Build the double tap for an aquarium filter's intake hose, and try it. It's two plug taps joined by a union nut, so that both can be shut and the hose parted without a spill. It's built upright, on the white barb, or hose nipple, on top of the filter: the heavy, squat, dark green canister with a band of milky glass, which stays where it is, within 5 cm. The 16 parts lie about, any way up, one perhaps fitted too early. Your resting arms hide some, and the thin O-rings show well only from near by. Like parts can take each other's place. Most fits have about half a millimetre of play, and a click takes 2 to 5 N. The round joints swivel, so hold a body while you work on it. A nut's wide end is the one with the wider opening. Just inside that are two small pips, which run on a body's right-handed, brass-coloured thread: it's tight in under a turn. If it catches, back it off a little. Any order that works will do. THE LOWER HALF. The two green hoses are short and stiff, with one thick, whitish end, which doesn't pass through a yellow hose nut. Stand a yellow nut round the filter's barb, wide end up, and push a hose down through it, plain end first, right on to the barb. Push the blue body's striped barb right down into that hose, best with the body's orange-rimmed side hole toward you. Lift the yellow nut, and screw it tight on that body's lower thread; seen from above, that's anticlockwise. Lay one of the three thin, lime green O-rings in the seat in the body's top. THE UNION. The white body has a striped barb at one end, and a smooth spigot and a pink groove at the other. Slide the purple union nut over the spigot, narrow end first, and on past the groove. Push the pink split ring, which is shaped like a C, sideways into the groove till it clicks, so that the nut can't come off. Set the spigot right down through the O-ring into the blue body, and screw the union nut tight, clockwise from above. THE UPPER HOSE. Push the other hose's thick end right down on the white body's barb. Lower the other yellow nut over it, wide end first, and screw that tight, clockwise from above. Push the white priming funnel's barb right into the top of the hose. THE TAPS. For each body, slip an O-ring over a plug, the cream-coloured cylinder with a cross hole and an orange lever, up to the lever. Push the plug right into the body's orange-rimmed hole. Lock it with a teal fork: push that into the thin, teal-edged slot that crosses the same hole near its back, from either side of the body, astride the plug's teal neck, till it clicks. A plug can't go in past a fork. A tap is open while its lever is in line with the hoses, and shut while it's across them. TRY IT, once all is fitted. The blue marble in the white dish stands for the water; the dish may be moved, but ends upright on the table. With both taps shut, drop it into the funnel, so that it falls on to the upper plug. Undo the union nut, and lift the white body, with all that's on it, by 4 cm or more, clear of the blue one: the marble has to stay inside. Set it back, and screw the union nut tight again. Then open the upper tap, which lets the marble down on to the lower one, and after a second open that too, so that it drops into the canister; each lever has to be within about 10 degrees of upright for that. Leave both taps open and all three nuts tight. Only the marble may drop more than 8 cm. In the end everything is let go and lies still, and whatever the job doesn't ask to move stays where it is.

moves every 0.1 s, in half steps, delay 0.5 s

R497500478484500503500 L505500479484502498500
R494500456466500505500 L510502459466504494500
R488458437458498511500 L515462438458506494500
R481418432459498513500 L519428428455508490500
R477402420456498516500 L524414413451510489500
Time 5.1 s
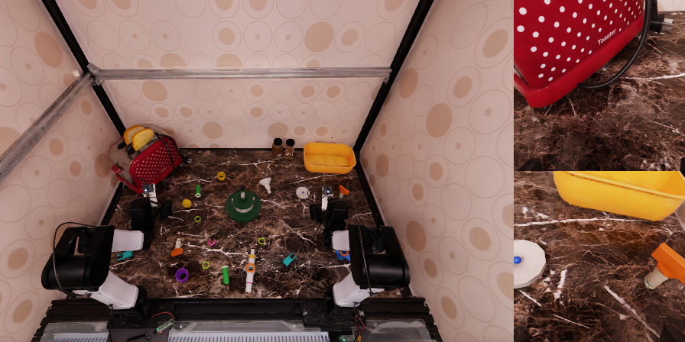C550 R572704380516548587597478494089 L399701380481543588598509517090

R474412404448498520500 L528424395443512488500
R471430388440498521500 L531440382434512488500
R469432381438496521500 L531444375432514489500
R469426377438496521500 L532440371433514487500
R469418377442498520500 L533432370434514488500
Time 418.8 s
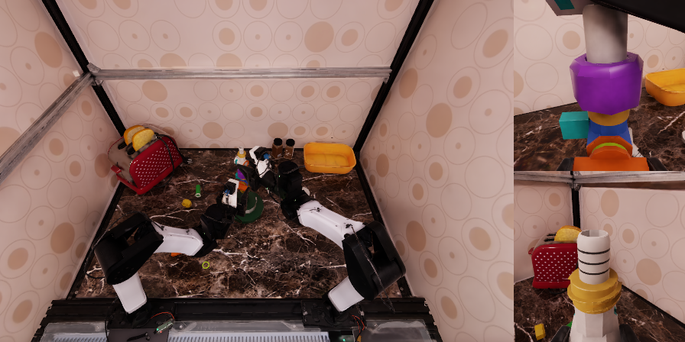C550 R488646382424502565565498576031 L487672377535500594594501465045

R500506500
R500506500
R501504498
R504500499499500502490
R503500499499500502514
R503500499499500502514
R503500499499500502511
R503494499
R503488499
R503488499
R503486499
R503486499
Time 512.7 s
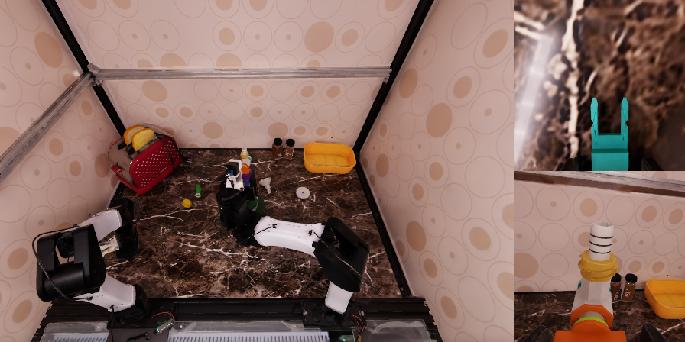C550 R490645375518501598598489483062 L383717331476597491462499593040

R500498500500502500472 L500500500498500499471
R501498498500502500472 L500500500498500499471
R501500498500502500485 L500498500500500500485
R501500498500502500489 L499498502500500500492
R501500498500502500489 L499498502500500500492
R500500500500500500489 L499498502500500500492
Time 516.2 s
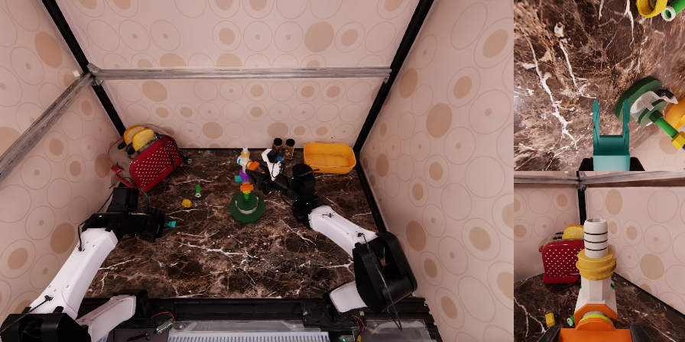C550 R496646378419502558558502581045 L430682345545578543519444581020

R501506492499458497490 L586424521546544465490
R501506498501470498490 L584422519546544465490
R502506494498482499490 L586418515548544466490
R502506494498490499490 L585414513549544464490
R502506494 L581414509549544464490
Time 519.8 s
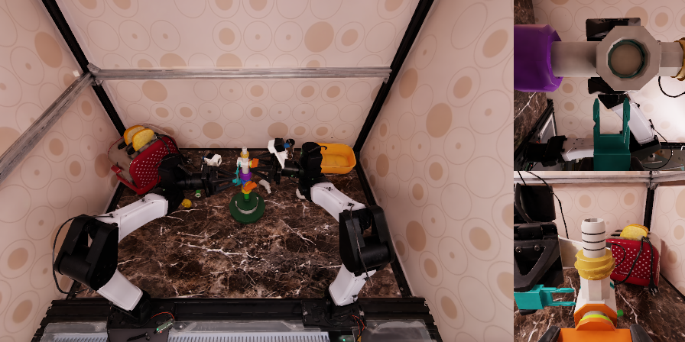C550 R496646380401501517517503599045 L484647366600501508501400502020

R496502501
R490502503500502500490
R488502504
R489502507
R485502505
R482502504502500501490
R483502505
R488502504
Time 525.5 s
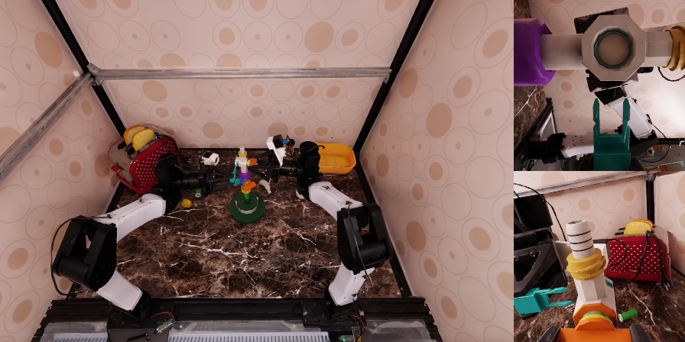C550 R495645381401501516516518597045 L482646365600500507500400501020

R487502502497502501490
R491502501487502502490
R494502500482502502490
R496502501485502501490
R500502500489502502490
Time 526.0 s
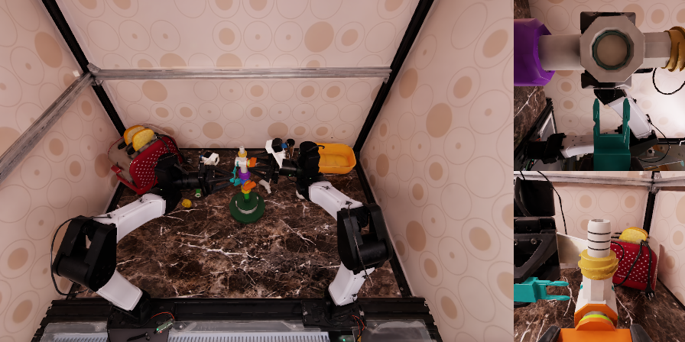C550 R494645381401501516516495599045 L482646365600500507500400500020

R504502501491502501490
R502502501491502501490
R502502501494502500490
R502502501494502500490
R502502501494502500490
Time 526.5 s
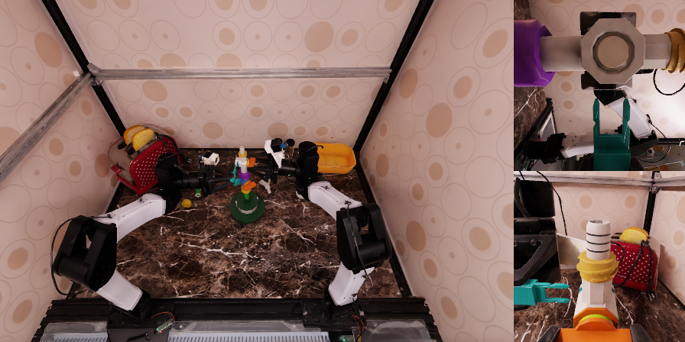C550 R494645381401501516516499599045 L482646365600500507500400501020

R502502501494502500490
hold
hold
hold
hold
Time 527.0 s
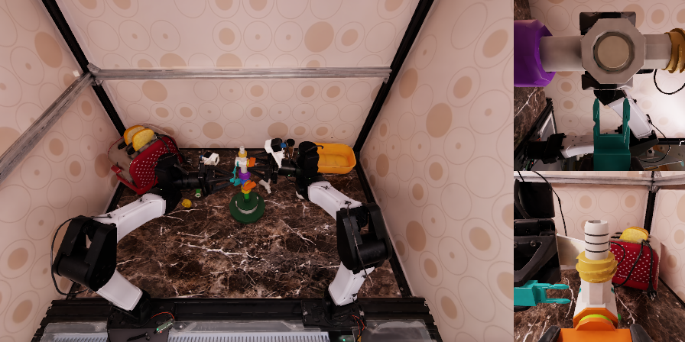C550 R494645381401501516516500599045 L482646365600500507500400501020

hold
hold
hold
L504496501501498498490
L507494505499496496490
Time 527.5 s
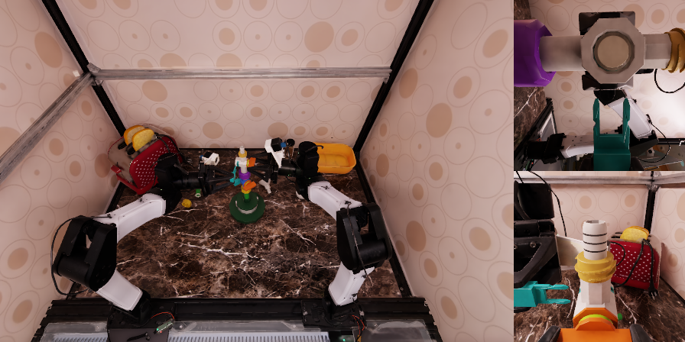C550 R494645381401501516516502599045 L482646365600500507500400501020

L508498501
L510504497497498497490
L507508498
L506510500
L508514501
L508512503
L506508502
L506504502
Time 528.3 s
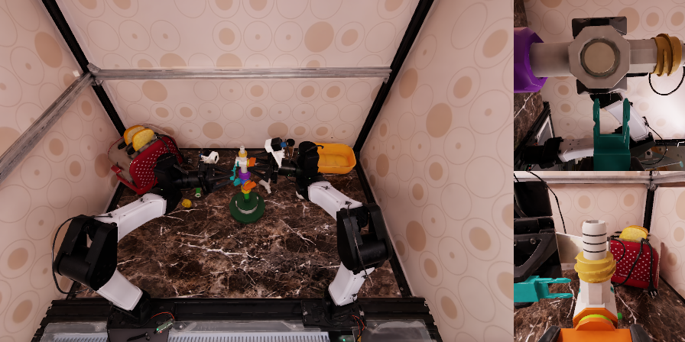C550 R494645381401501517517503599045 L482644366600498509498400499020

L504500499
L505500498
L505500498
L505500498
L505500498
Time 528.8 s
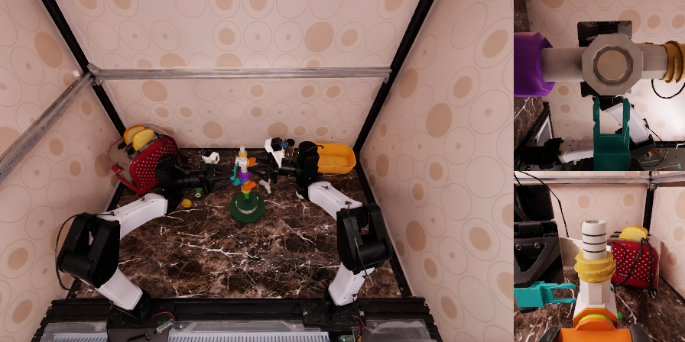C550 R494645381401501517517503598045 L482646367600498509498400501020

L505500498
L503500497
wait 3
L502500501
L504500501
L504500506
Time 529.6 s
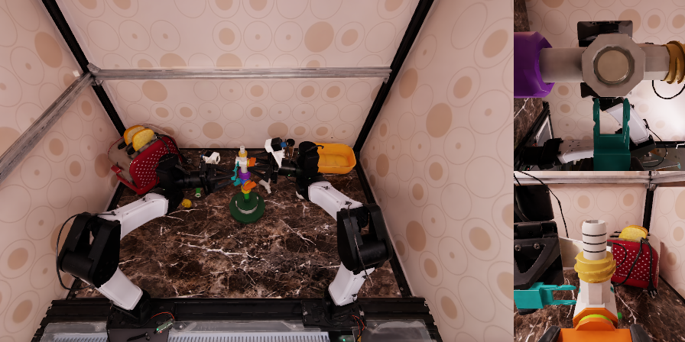C550 R494645381402501517517503598045 L483646367600498509498400501020

L503500510
L502502511
L500502511
L499502510
L498502512
L499502510
L497502508
L497502503
L497502503
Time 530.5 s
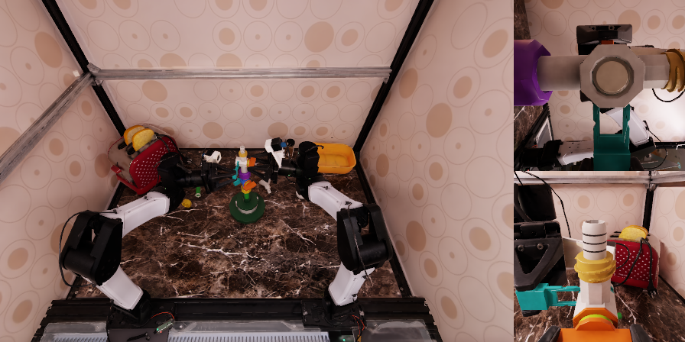C550 R494645381402501517517503598045 L484646369600498509498400501020

L497502503
L497502503
hold
L499502504
L498504506497500501490
L499504508
L499504510497500503490
L500502513
L499502515
R495500490500494500490 L497504522499494502490
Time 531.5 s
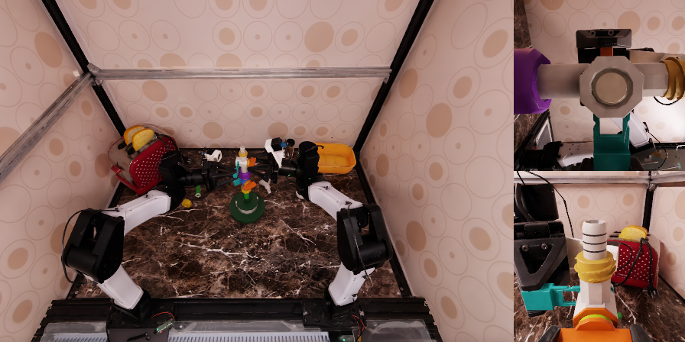C550 R494645381402501517517503598045 L484646370600498509498400501020

R490500480500490500490 L493504527502488501490
R492500480500490500490 L492504523502488501490
R489498477502488501490 L491504526502486501490
R488498473502486501490 L489506532502482501490
R486498472502486501490 L487506531500482500490
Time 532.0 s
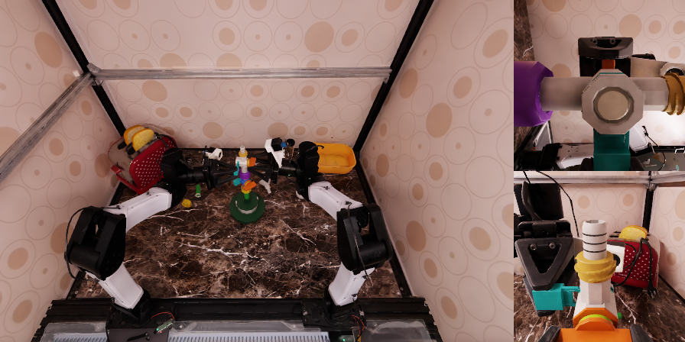C550 R494646381402501517517503598045 L484646372600499509498400503020

R486496472500486500490 L487506531500484500490
R490498480500490500490 L489506526500488500490
R493498485500492500490 L492506523500492500490
R494498492500496500490 L495506520500496500490
R494498492 L494506517
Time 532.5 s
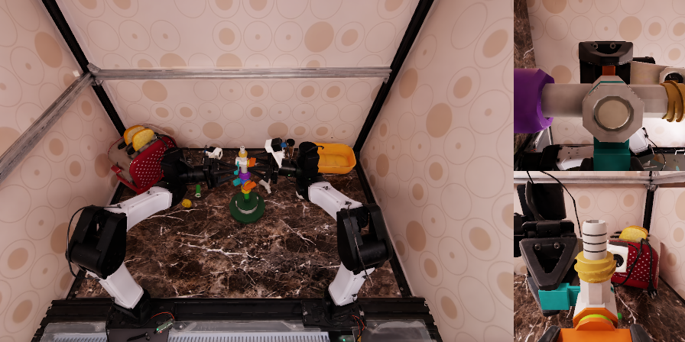C550 R494646381401501517517502599045 L484646373599499510498400503020

R496498492 L496504518500498500490
R499498496 L498502516
R498498495 L497502514
R496498492 L496502511
R496498492 L495502509
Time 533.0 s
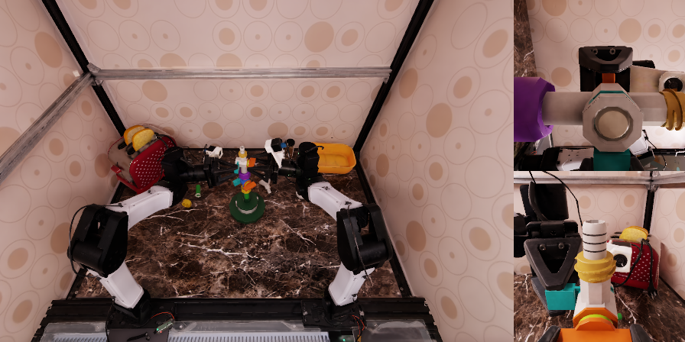C550 R494646381401501517517502599045 L485646374599499510498400503020

R496498492 L495504509
R496498492 L495504509
R496498492 L495504509
R496498492 L497504509
R496498492 L497502509
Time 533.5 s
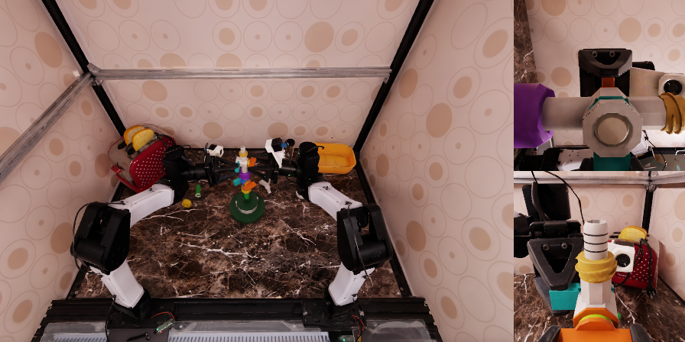C550 R494646381402501518518502598045 L485646375600498509498400502020

R496498492 L497502509
R496498492 L497502509
R496498492 L497502508
R496498494 L497502508
R496498494 L497502508
R496498494 L497502508
R496498494 L497502508
R496498494 L497502508
R498498495 L497502508
R498500495 L497502508
R498500493 L498502506
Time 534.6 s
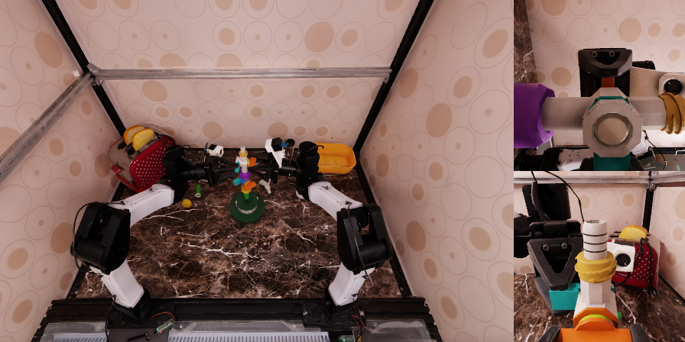C550 R494646381402501517517503598045 L485646376600498509498400502020

R498500493 L498502506
R498500495 L498502506
R498500495 L498502506
R498500495 L498502506
R498502495 L498502506
R498500495 L498502506
R501502498500502500490 L499502502501500503490
R503502503500504500490 L501500498
R501502503 L501500498501500503514
L501502498502500501512
R501502504 L501500496502500501509
R506502513500510500490 L510498478502510501500
R506502513500510500490 L510500476502510501500
R504502512500510500490 L510500476502510501500
R504502512500510500490 L510500478502510501500
R504502512500510500490 L510500478500510500500
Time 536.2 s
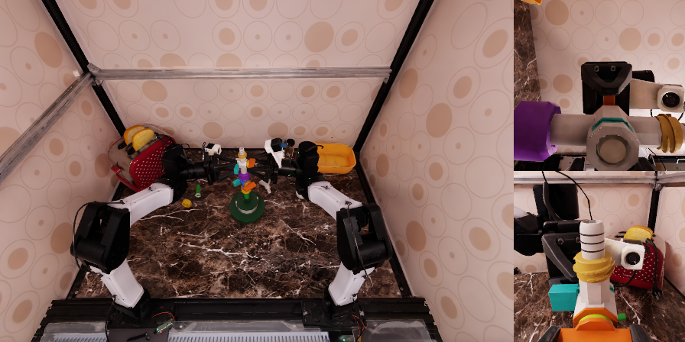C550 R494645380401501514514503599045 L484646378599499514499400503031

R504502512498508499490 L493500477502508501507
R505502510498508499490 L476502479501506503507
R505502510498508499490 L462514480501498504500
R504502512498508499490 L451520483499492508500
R505502510498508499490 L452526479500486511500
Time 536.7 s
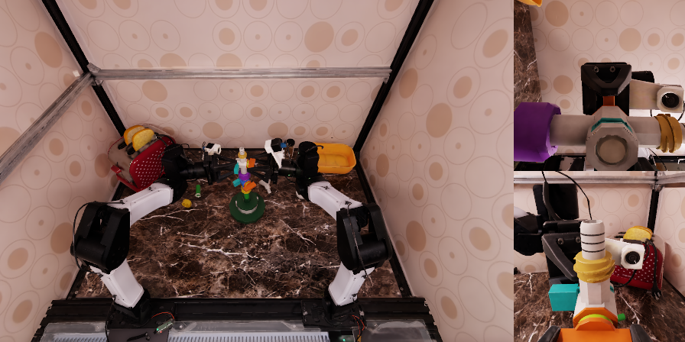C550 R494646380401501515515502599045 L484646379599499514499400502031

R505502510498508499490 L459520479504484512500
R503502510498506499490 L463522479505482517500
R503500510498506499490 L462528482504480520500
R504500508 L457536485502478524500
R502500505 L454542486501478528500
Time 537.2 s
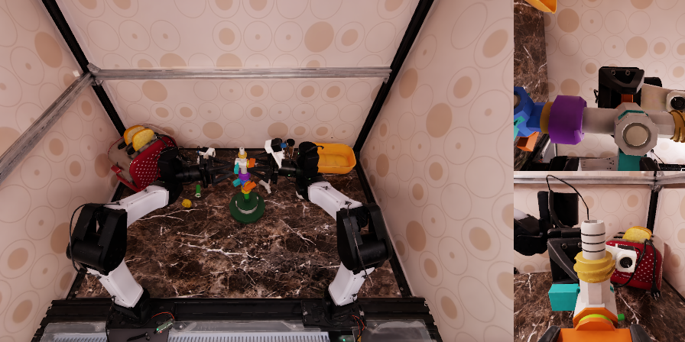C550 R494646380401501515515502599045 L478651379598503519502400506037

R503500503 L451548487501478534500
R503500503 L451550489499478538500
L448554490498480542500
L448554490497482544500
L449554493497486545500
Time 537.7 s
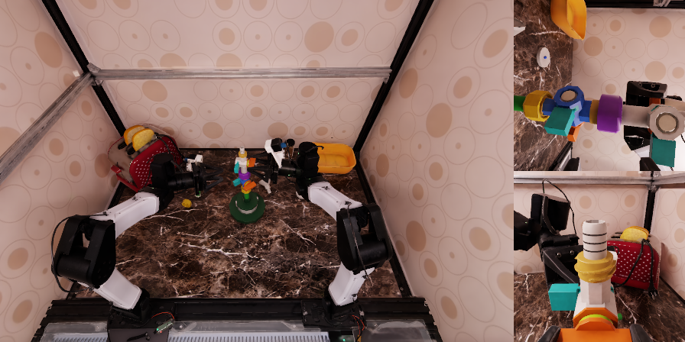C550 R494646381401501517517502599045 L469659379592516536514401509037

L452546498498488548500
L456532504498492548500
L458524511500494549500
L461530514498498548500
L464544513491500550500
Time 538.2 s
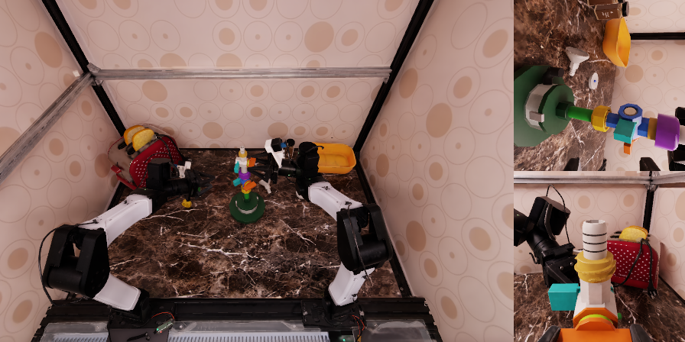C550 R494646381401501517517502598045 L459671380578540549537409517037

L466552512487504550500
L468548512487506549500
L472542514485510548500
L475540512485512548500
L478538515484514545500
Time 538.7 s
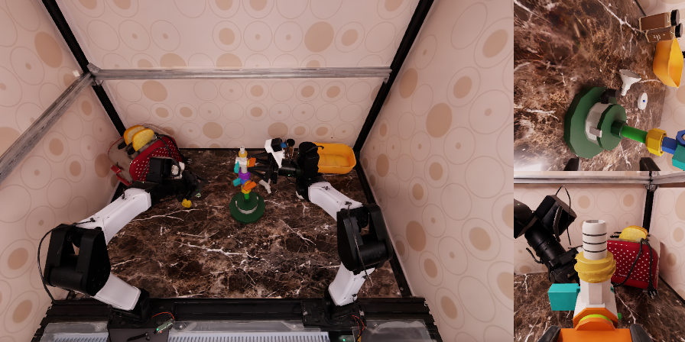C550 R494646381402501517517502598045 L450679383557563553562425523037

L478538514482514545500
L481536512481514542500
L483532513482516540500
L486530510481516536500
L488528511480516533500
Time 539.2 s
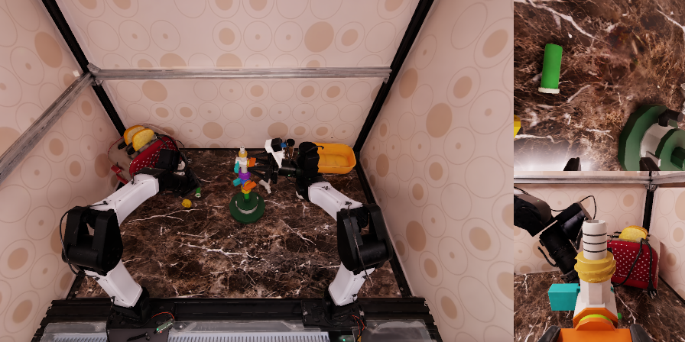C550 R494646381402501517517502598045 L442689388534582545583451528037

L491526507481516529500
L494524506483514526500
L497520503484514522500
L498518506485512520500
L506516508487512514500
